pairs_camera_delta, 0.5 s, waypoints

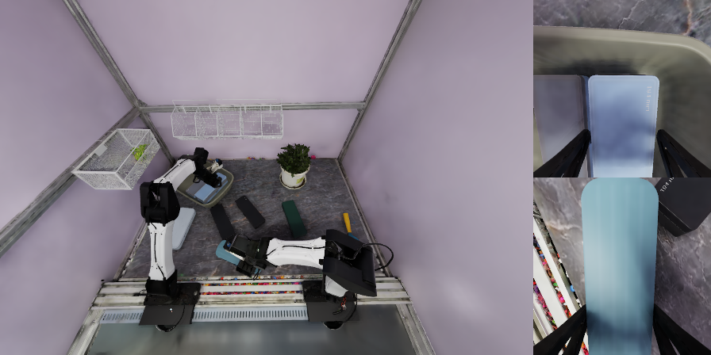R -88 350 695, -35 49 80, 35 -72 59, 74. L -304 27 932, 17 41 90, 85 40 -34, 80. Camera 794, 0 -63 -77

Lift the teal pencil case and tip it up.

R: position x=+15 y=-94 z=-22 rotation rx=-14.4 ry=-9.4 rz=+33.3 grip=-41 | L: position x=+51 y=-34 z=-91 rotation rx=+5.9 ry=+11.4 rz=-30.1 grip=+9
